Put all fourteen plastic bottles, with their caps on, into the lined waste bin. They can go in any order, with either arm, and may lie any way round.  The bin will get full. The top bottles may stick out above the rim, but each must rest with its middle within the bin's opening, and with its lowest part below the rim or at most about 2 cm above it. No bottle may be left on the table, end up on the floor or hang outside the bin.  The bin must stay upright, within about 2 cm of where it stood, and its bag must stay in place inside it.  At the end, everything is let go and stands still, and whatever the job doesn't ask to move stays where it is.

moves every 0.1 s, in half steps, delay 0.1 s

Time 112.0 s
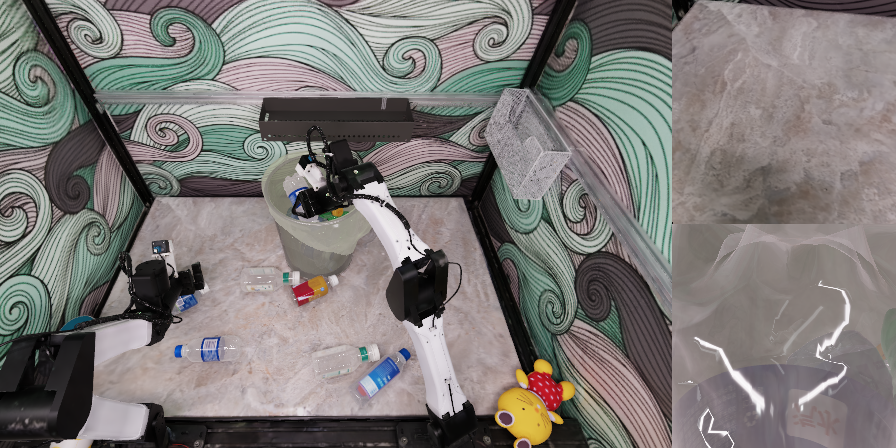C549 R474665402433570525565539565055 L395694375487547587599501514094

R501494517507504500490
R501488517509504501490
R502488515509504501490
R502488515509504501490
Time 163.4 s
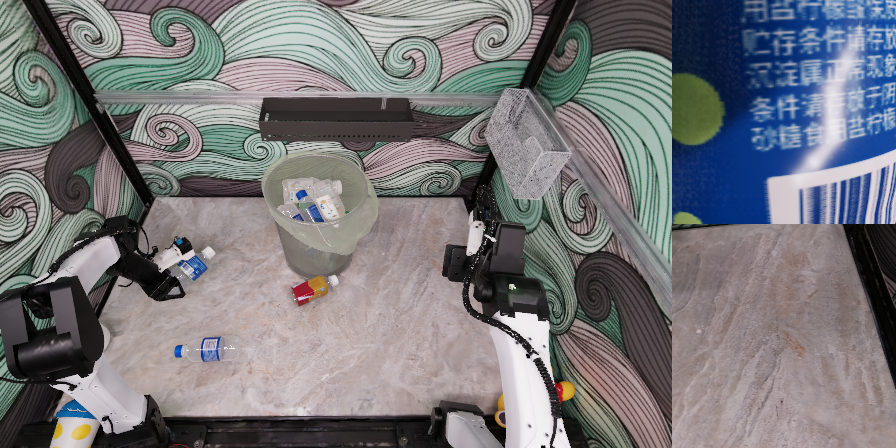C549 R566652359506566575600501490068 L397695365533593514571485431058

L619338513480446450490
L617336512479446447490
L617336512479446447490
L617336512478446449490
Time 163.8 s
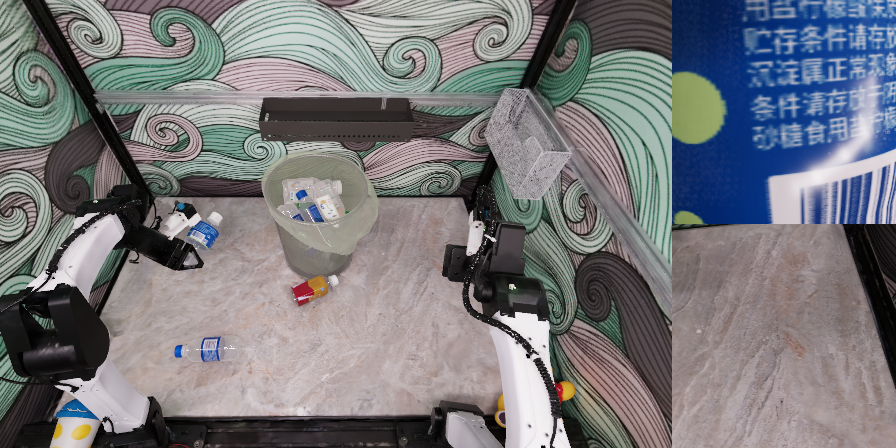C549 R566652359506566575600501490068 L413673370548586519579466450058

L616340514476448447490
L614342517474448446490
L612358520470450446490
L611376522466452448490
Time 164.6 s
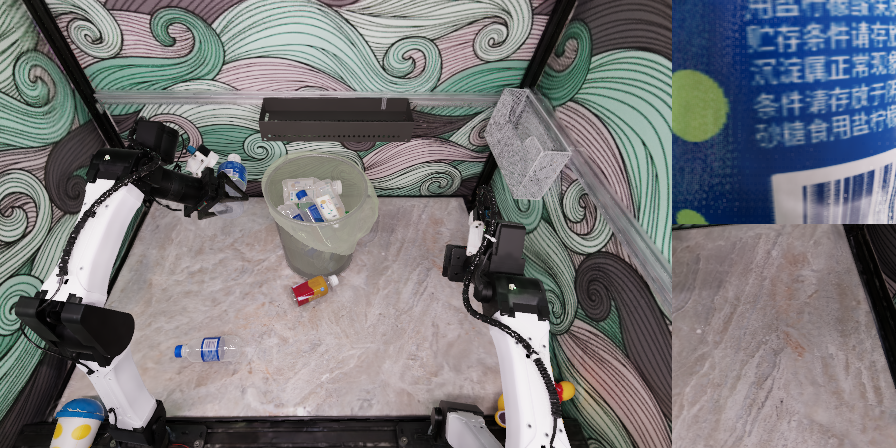C549 R566652359506566575600501490068 L447635378571564530568427496058

L609444540463460458490
L606456545462460460490
L597476544458460465490
L590490544456460468490
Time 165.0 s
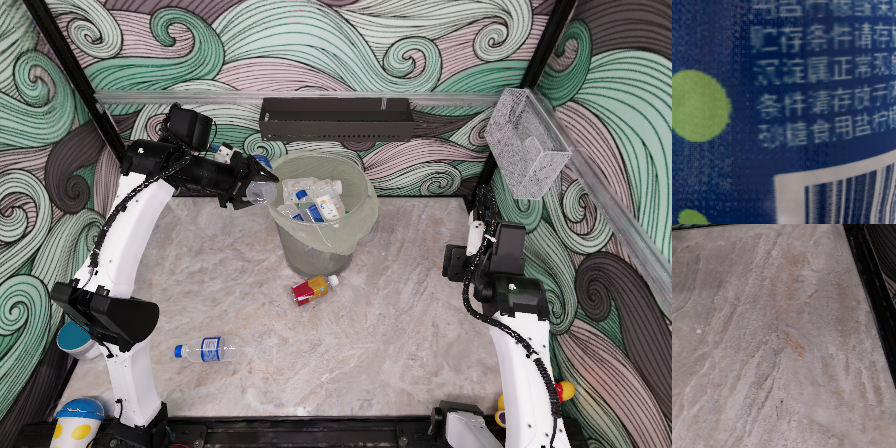C549 R566652359506566575600501490068 L464630382577557529552418522057

L575504542456460473490
L561514538455460477490
L545520533458462481490
L536522529461464483490
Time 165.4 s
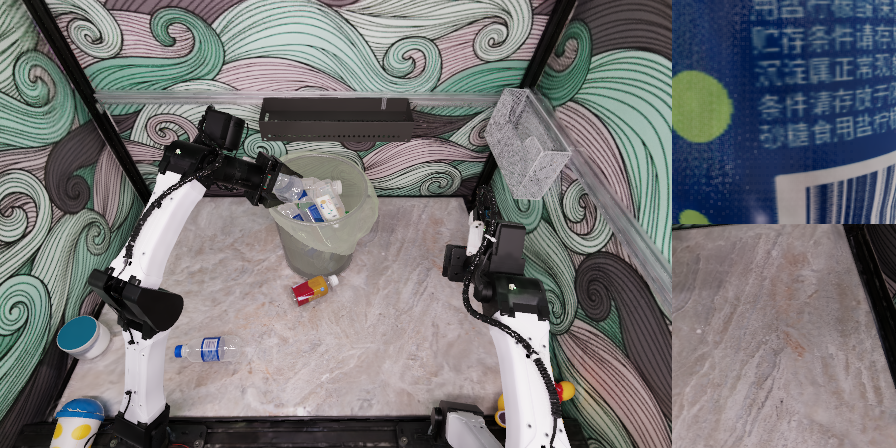C549 R566652359506566575600501490068 L476635387578556528538423551057

L528520522464468487490
L523522519467472489490
L518514516479480492490
L512502507489486495490
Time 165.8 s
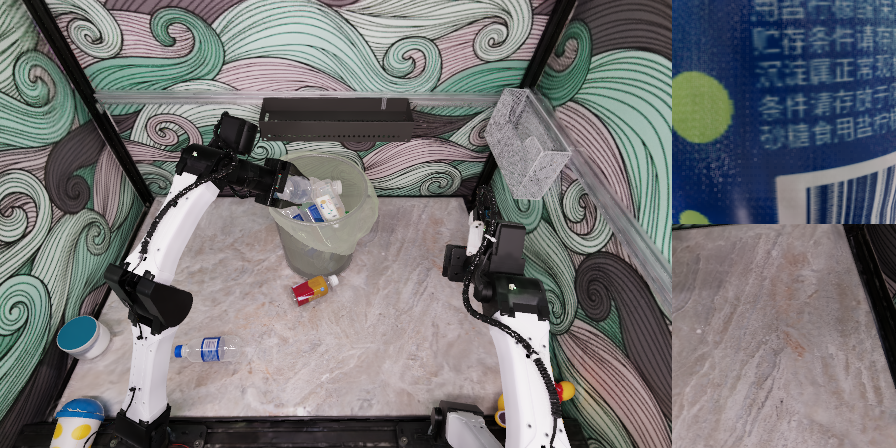C549 R566652359506566575600501490068 L480641390576558528525433570057

L510488504498492496490
L510484504504494498490
L508484503506496499490
L508484503506496499490
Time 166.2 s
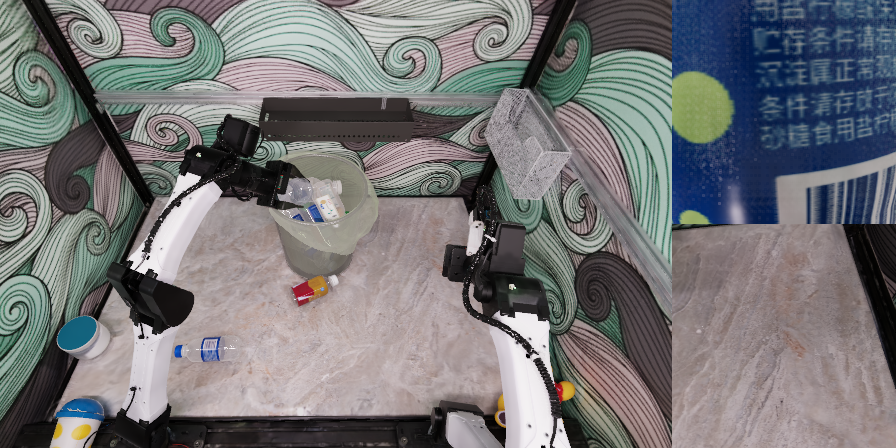C549 R566652359506566575600501490068 L480642390576559528522437574057

L506484501506498499490
L504484500507498497490
L502484501
L500488500
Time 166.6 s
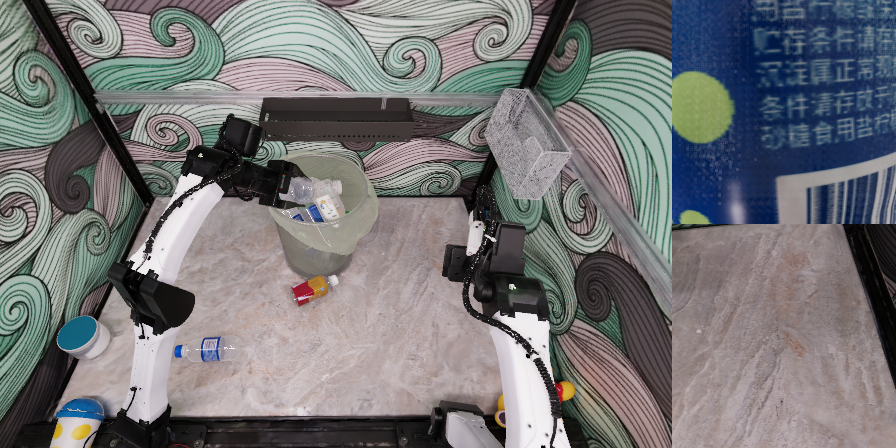C549 R566652359506566575600501490068 L481642391575559529521436574057

L499480494
L498480492
L498484492
L499492494
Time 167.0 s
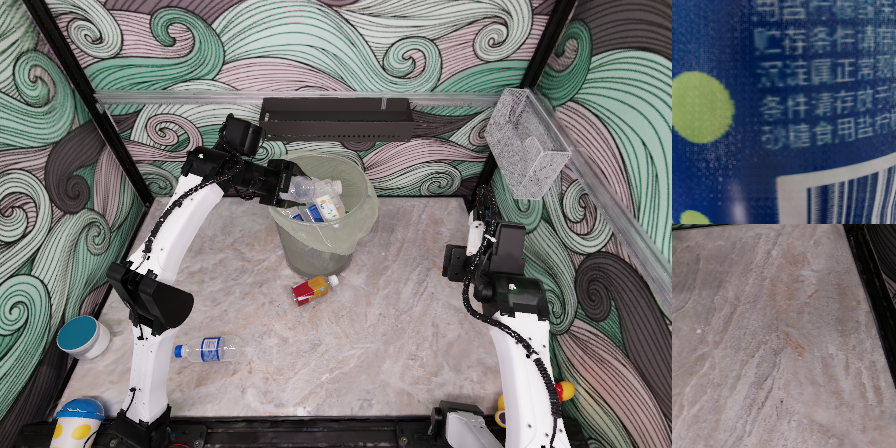C549 R566652359506566575600501490068 L481641391576558531520435573057

hold
L502510501
L502510501
L502508501
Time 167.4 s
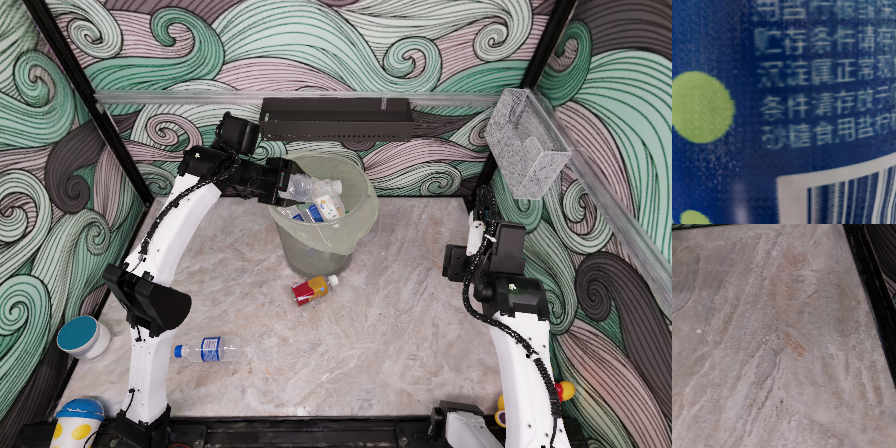C549 R566652359506566575600501490068 L481639390576557531520434572057

L502508501
L502508501
L502508501
L502508501
L499508502
L499508502
L499508502497502501520
L499508502497502501520
L499506502497500501519
L500506500
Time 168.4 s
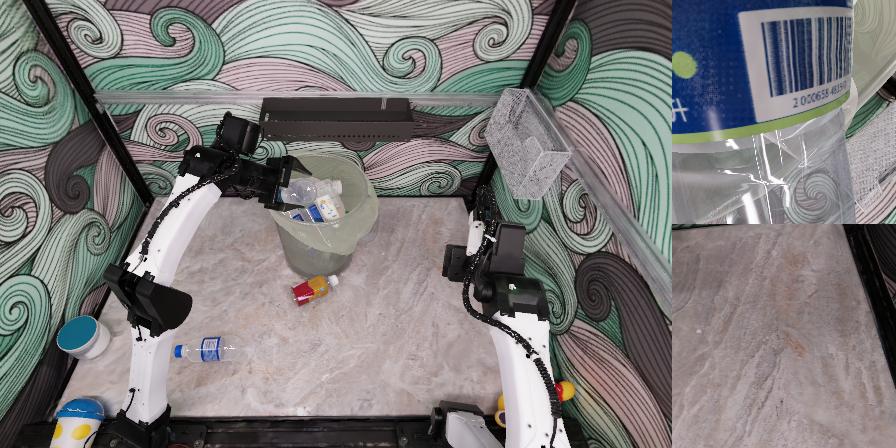C549 R566652359506566575600501490068 L481640390576557531520434572076

hold
hold
hold
L494498501513504510500
L490494501527506521500
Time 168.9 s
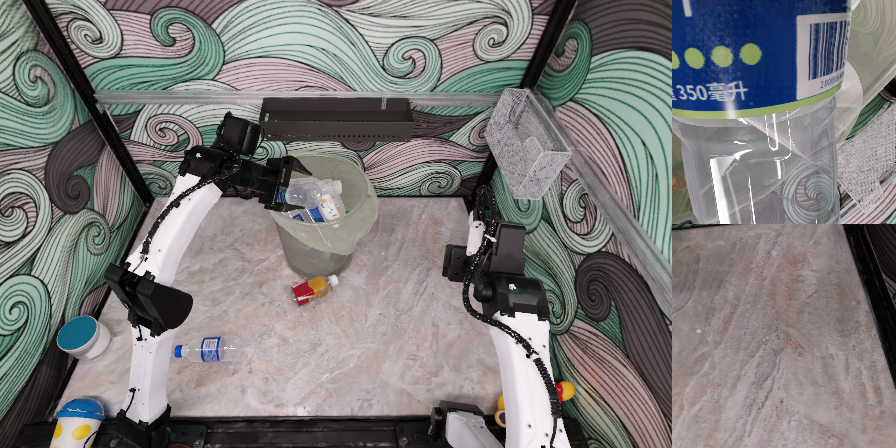C549 R566652359506566575600501490068 L481640390576558531521434573077

L469470497549510535500
L451446491564514545500
L429400474572512543500
L412352459578510537500
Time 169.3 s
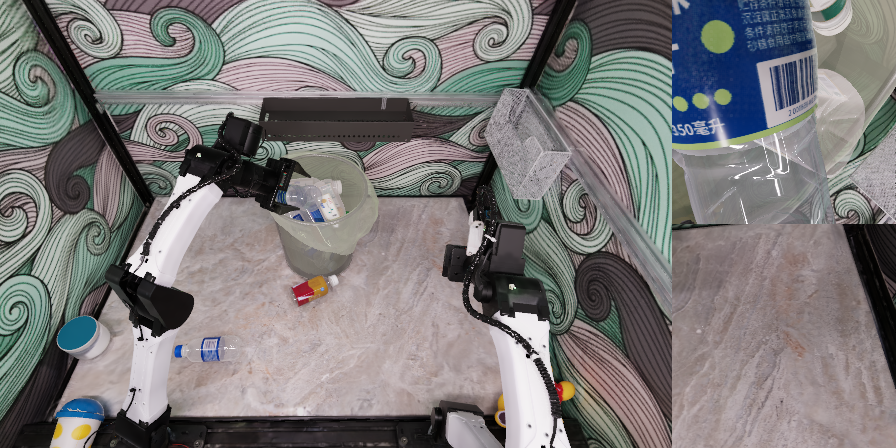C549 R566652359506566575600501490068 L478641391569563536535428560077

L403330440576502533500
L404332431571496533500
L420396436553484543500
L439458446537476554500
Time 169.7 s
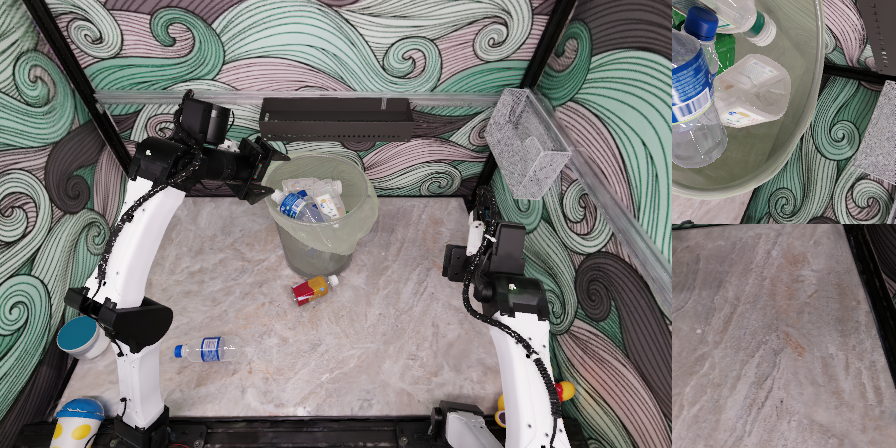C549 R566652359506566575600501490068 L467619382562557554547418532077

L460506459523472557500
L468524468515470556500
L464514487512474541500
L458494495512480526500
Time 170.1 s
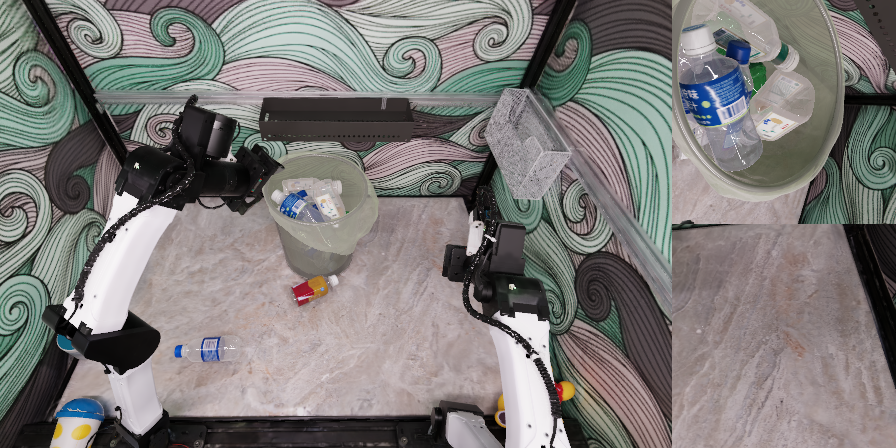C549 R566652359506566575600501490068 L465619374543564564564428529077

L462486500512486515500
L469484500511490509500
L475482499510492506500
L479474499512494503500
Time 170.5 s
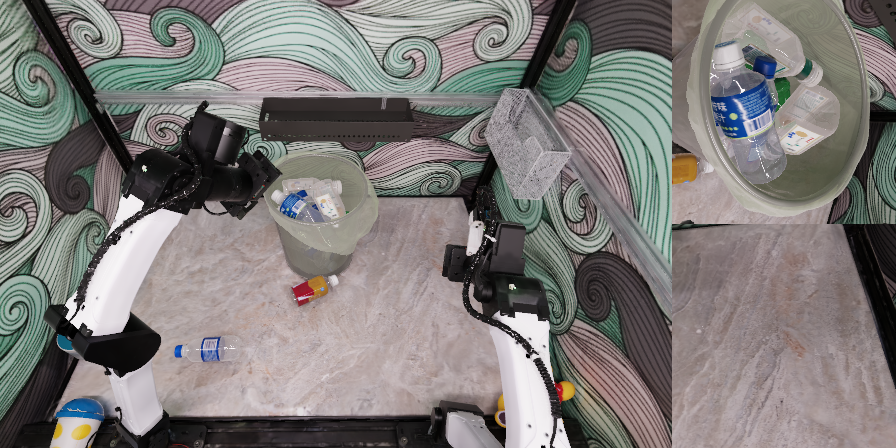C549 R566652359506566575600501490068 L463621374535567566568434532077

L483470497512496500500
L489476498507498500500
L497488501
L502500504
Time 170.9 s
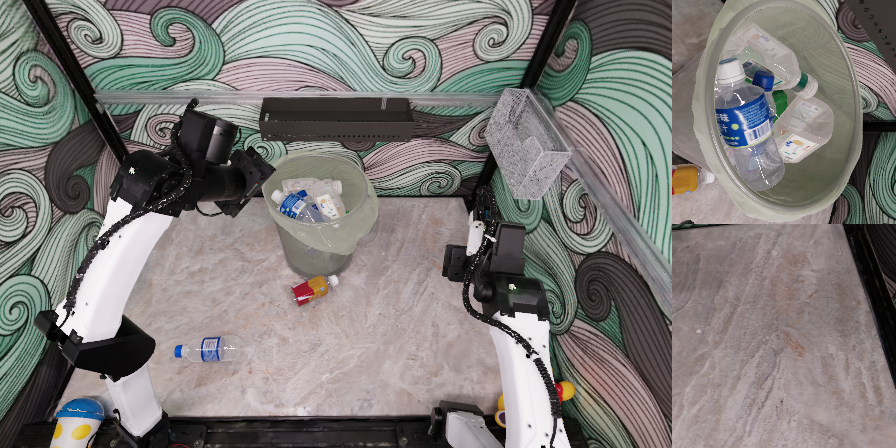C549 R566652359506566575600501490068 L461617373533563570567432529077

L504514505
L504518505
L504516505
L505514503
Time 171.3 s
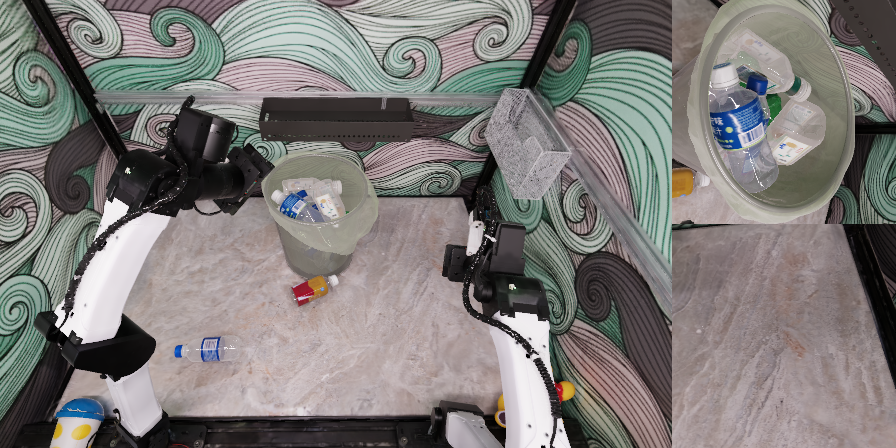C549 R566652359506566575600501490068 L461616373533562571567432529077

L503510502
hold
L499496497
L499494497
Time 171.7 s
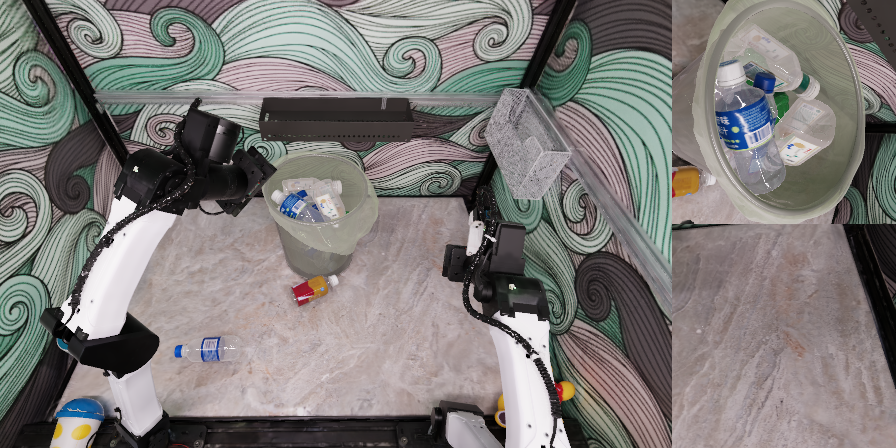C549 R566652359506566575600501490068 L461618374532564569568433530077

L499496497
hold
hold
hold
L484516488497518508500
